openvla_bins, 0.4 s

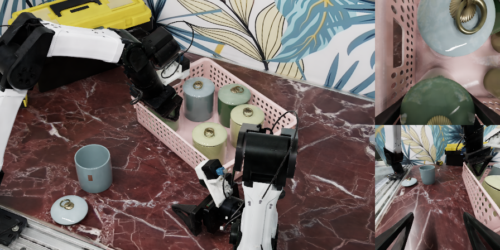R 8 148 1322, -77 -24 59, 61 -52 60, 89. L -59 -39 1532, 28 51 81, 68 49 -54, 79. Camera 1060, -1 -74 -67

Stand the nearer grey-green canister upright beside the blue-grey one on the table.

128 128 128 128 128 128 255 131 120 123 129 129 127 108
